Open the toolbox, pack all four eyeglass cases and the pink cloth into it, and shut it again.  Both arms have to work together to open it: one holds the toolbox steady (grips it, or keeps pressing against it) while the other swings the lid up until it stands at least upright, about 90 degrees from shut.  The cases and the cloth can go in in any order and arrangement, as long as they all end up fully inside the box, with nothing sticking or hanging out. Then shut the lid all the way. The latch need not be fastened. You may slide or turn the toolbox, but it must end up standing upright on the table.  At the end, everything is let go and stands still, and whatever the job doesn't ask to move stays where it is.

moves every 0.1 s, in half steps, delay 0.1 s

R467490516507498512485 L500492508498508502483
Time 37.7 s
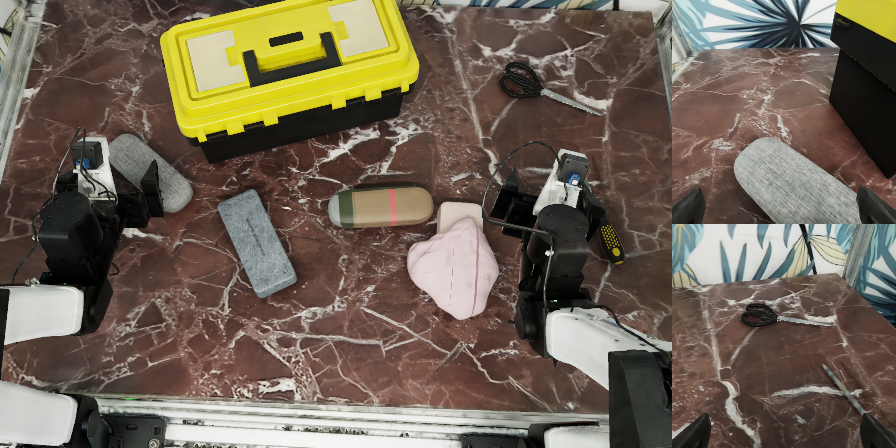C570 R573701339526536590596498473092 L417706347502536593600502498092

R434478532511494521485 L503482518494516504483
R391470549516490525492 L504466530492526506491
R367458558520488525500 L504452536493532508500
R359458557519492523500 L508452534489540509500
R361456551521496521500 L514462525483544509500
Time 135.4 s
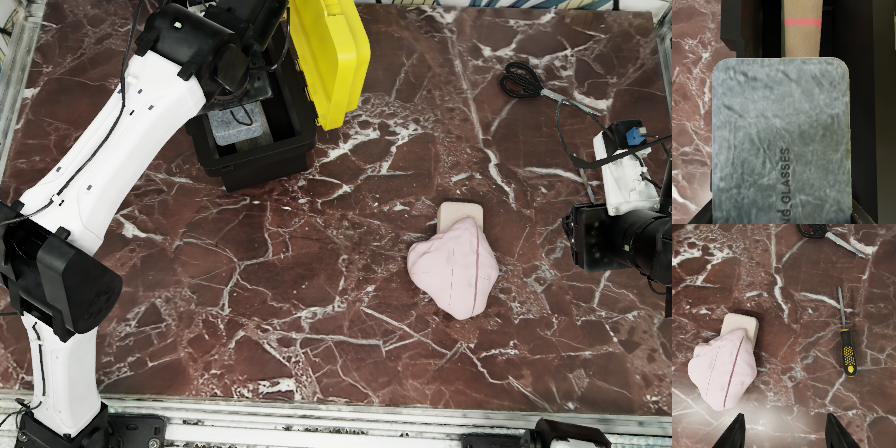C570 R569666309494586550599500512051 L460681366484588544596503529065

L513536549500502494490
L510508529
L507486520508500496490
L504474508508500498490
L502470508510500499490
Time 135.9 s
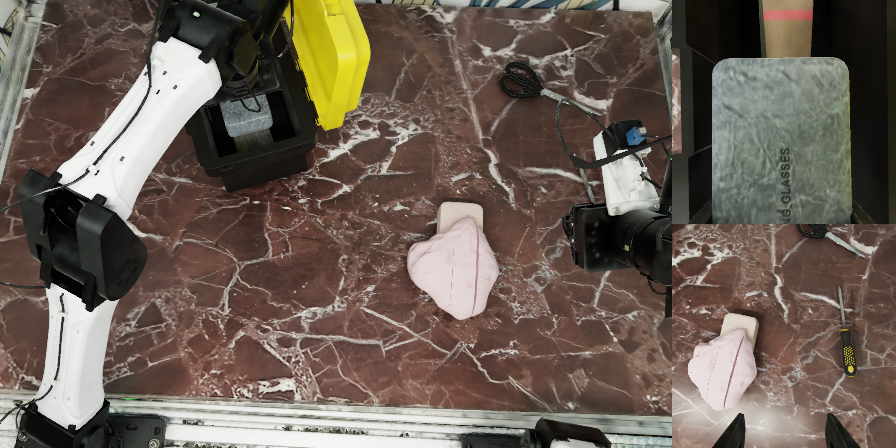C570 R569666309494586550599500512051 L462689371487591540596502528065

L500470508510500499490
L500470508510500499490
L500472506510500499490
L500472506510500499490
L500474506508500500490
L498476502506500502490
L498476502506500500490
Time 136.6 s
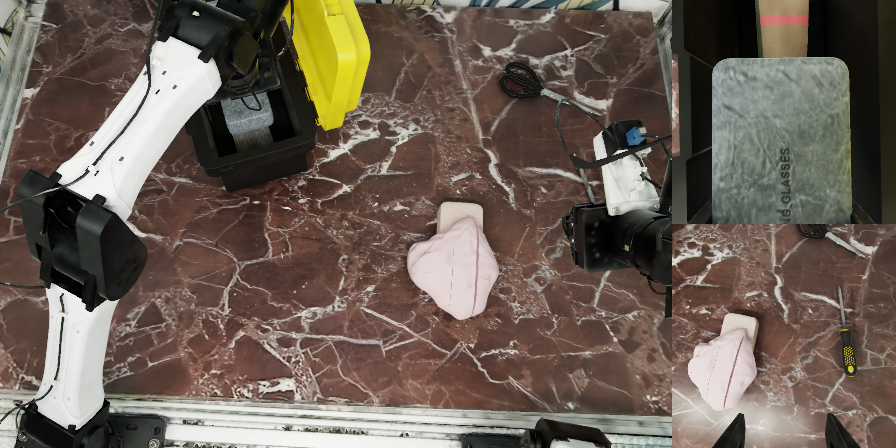C570 R569666309494586550599500512051 L462688372487590542596501528065

L498482498
L500488498
L500496498
L500506498
L502510498
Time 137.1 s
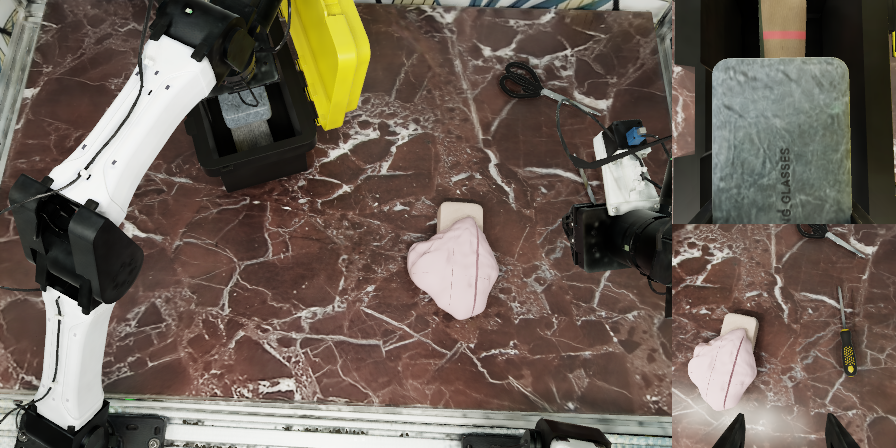C570 R569666309494586550599500512051 L462685372487588545596500528065

L502510498
L500510498
L500508498
L500508498
L500506498
L500506498
L500506500
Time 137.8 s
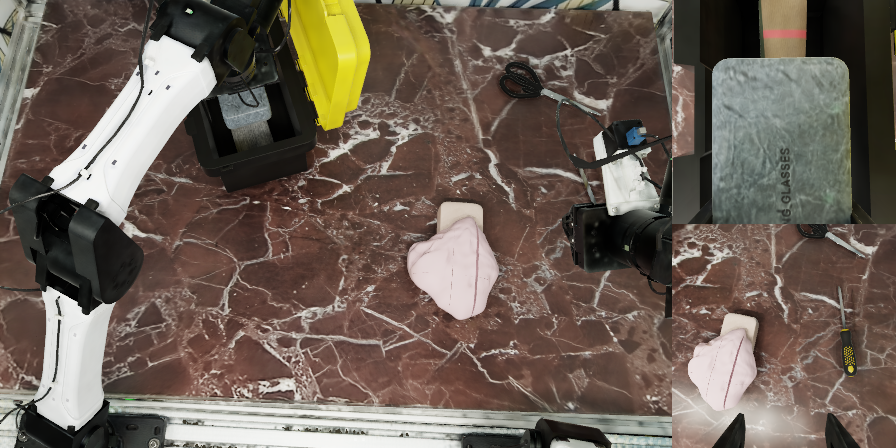C570 R569666309494586550599500512051 L461685372487589544596500528065

hold
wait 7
L502526498498498500490
L502550498
L502578494
L502582494500498498490
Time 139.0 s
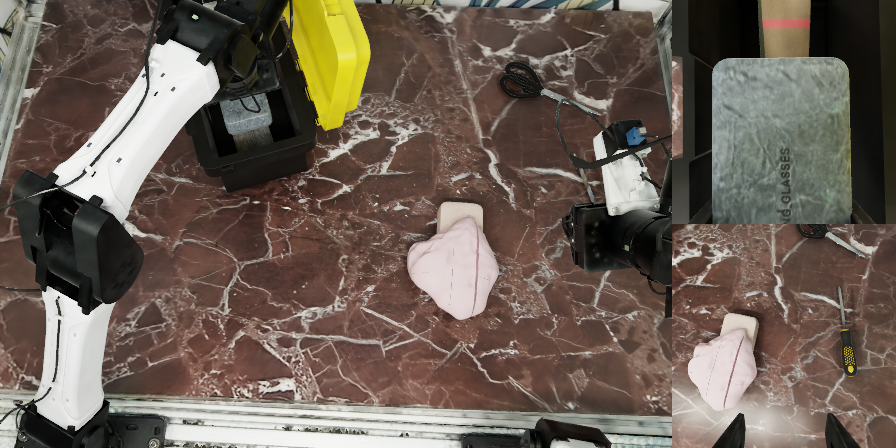C570 R569666309494586550599500512051 L461694371485590540596503528065

L504560502506498494490
L509534511511496491490
L511516513513496491490
L512516507511498491490
L508514500509496491490
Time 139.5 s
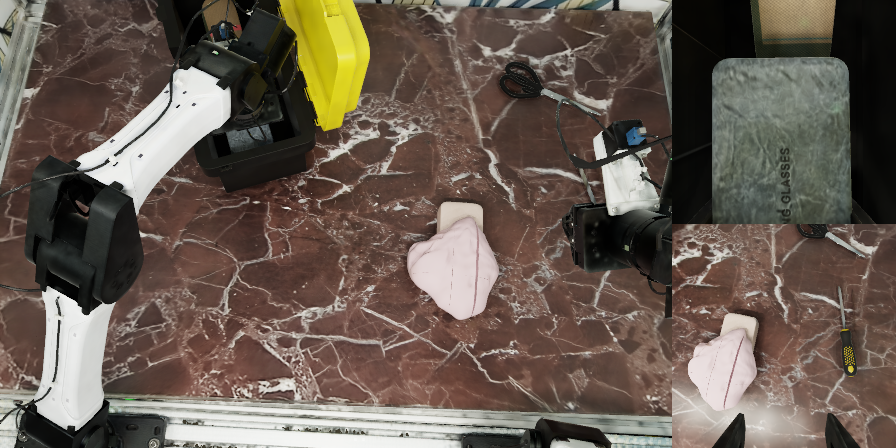C570 R569666309494586550599500512051 L461709370485591539596504528065

L510512495508496494490
L508506494504496494490
L508506494
L506506494
L506506494
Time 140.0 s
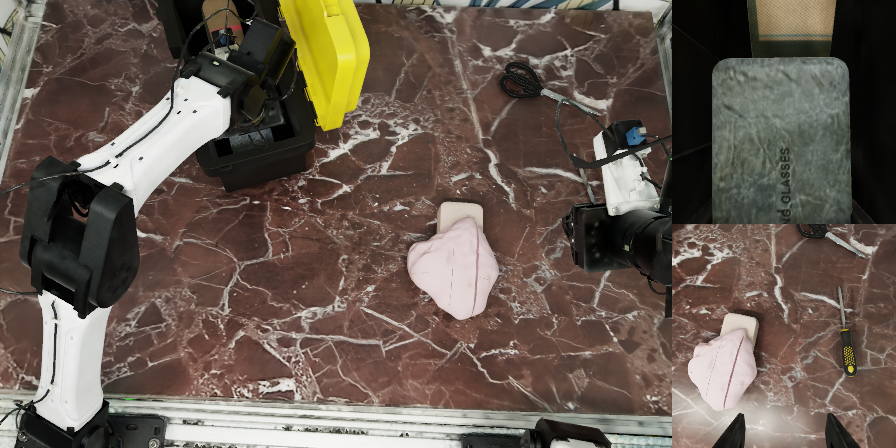C570 R569666309494586550599500512051 L461710370486590542596502528065

L506506494
L506506494
L506506494
L506506494
L506506496
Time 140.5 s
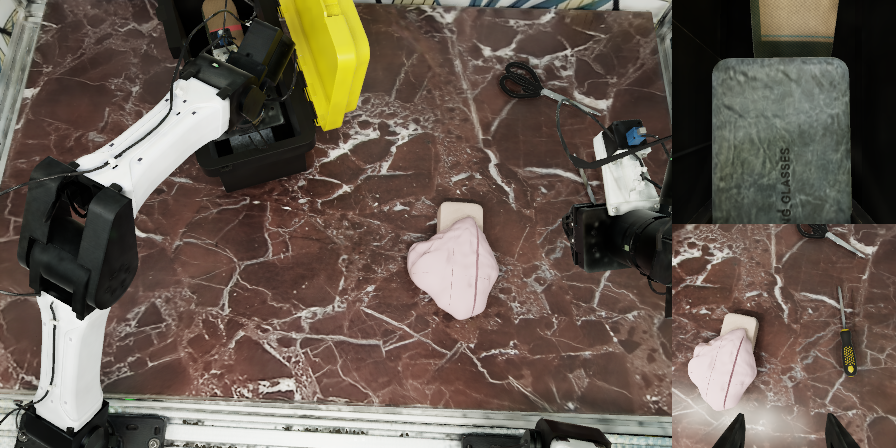C570 R569666309494586550599500512051 L461710370486589542595501530065

L506506496
L506506494
L504504496
L502504496
L502504496
L500504496
L500504496
L500504496
L500504496
L500504496
L500504496
L500504496
L498504496
L498504498498502502514
